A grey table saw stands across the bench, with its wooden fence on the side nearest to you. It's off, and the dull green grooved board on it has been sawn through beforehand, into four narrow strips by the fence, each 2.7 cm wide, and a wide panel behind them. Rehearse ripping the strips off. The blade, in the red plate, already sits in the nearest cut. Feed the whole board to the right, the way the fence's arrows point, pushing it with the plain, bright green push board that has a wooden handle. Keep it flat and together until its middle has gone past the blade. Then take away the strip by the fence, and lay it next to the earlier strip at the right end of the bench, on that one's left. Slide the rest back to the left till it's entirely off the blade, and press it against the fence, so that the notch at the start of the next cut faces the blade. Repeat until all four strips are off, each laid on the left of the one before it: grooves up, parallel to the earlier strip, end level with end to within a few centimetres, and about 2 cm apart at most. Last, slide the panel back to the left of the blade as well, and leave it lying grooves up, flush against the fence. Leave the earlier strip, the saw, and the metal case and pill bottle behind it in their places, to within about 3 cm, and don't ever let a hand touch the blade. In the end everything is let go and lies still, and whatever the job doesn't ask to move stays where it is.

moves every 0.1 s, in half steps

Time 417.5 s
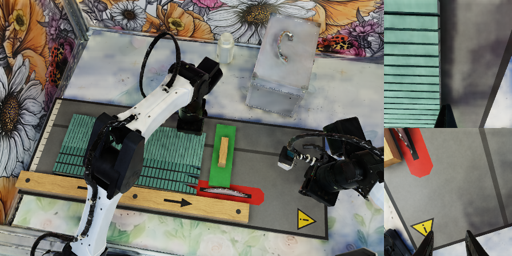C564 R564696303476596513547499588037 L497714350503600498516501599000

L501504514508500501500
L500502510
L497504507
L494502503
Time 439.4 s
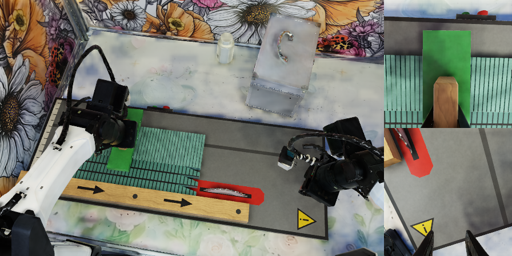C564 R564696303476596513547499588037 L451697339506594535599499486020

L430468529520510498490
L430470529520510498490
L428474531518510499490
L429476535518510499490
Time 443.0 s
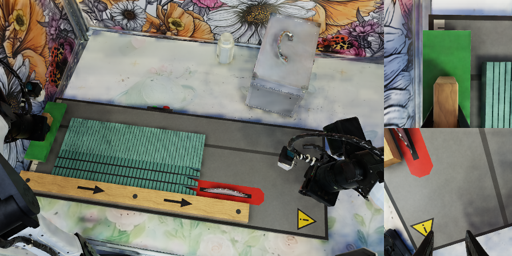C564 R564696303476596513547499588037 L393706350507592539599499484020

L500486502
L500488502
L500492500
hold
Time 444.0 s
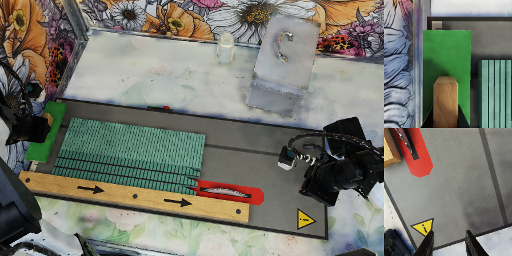C564 R564696303476596513547499588037 L394705348506591542599501483020

L505512485
L501516492
L499516494
L501512496502498500490
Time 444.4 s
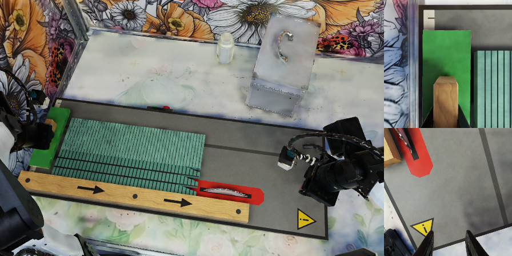C564 R564696303476596513547499588037 L396708345506590542599501483020

L502506498
L502506500502498500490
L506508497
L508510497498498498490
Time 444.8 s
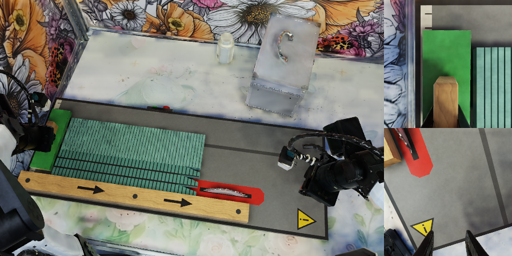C564 R564696303476596513547499588037 L397710345506590542599501483020

L508508497
L502504500
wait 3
L525510489496498489490
L549518479492500479490
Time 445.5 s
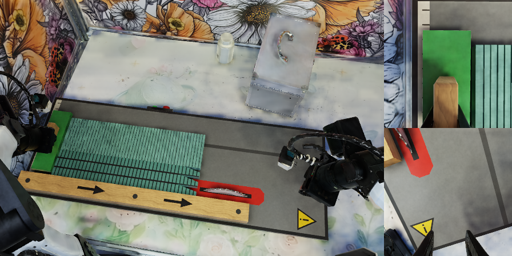C564 R564696303476596513547499588037 L398711344507591542599500484020

L570522471487502472490
L583520465484502466490
L587522464481502463490
L593524461480500459490
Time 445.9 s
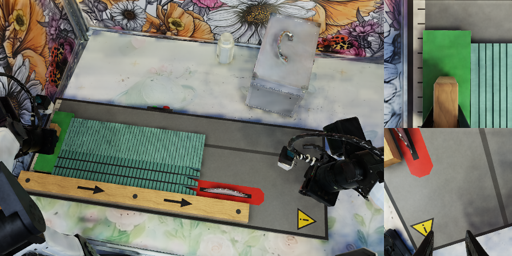C564 R564696303476596513547499588037 L398711343507590543599501483020

L600526456478500455490
L609526452475498452490
L613528451475498450490
L617528449472498448490
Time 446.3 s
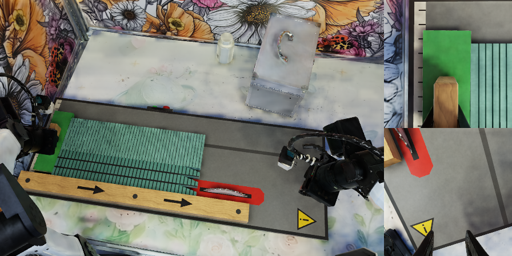C564 R564696303476596513547499588037 L399710343505590544599502485020

L621530448472498446490
L622530445472500446490
L624530445472502448490
L626530443470504448490
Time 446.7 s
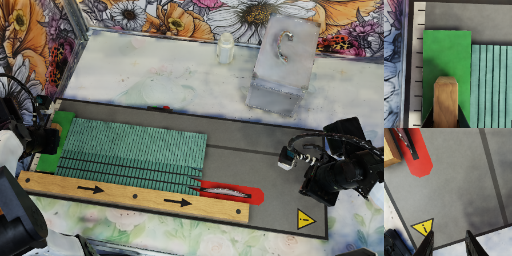C564 R564696303476596513547499588037 L400710343505590544599501487020

L628532442470506448490
L626532443470506448490
L626534441470506448490
L626534441471506450490
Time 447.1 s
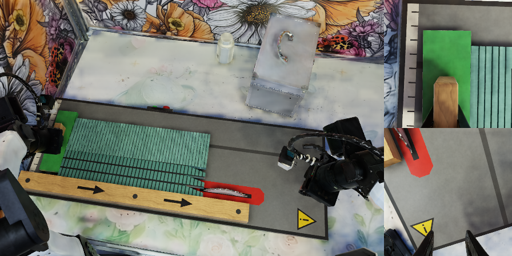C564 R564696303476596513547499588037 L402710343505589544599501487020

L623534439471506450490
L623534439471506450490
L621534440471506450490
L621534440471508450490
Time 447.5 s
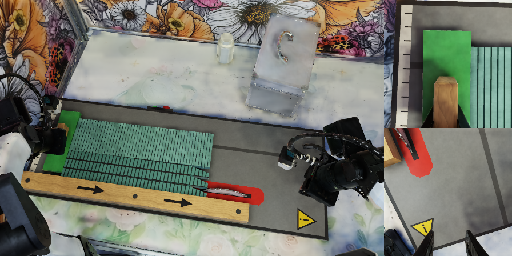C564 R564696303476596513547499588037 L405710343505589545599501487020

L623534439469508451490
L625534439469508451490
L627536437469508451490
L629536436469508451490
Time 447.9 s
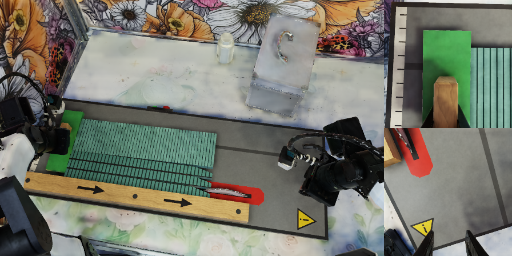C564 R564696303476596513547499588037 L407709343504589545599502487020

L629536436469510451490
L629538436469510451490
L628538434469510451490
L628538434469510451490
